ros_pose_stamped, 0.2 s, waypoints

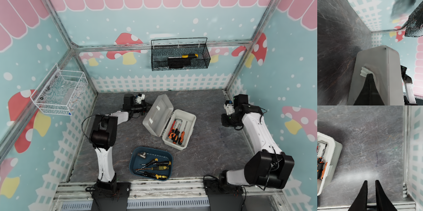R 306 -358 173, 32 -3 -95, -7 -100 0, 17. L 476 70 135, 32 -91 -25, -3 -28 96, 0. Camera -109 42 890, 62 -1 -79, -3 -100 -1
right_pose: {position: {x: 0.3063, y: -0.3583, z: 0.1726}, orientation: {x: 0.986, y: -0.037, z: 0.165, w: 0.007}}
right_gripper: {position: 0.0173}
left_pose: {position: {x: 0.4761, y: 0.0702, z: 0.1345}, orientation: {x: 0.787, y: 0.085, z: 0.136, w: 0.596}}
left_gripper: {position: 0.0000}

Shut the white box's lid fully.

right_pose: {position: {x: 0.3056, y: -0.3582, z: 0.1723}, orientation: {x: 0.986, y: -0.037, z: 0.164, w: 0.008}}
right_gripper: {position: 0.0175}
left_pose: {position: {x: 0.4680, y: 0.0631, z: 0.1639}, orientation: {x: 0.774, y: 0.059, z: 0.143, w: 0.614}}
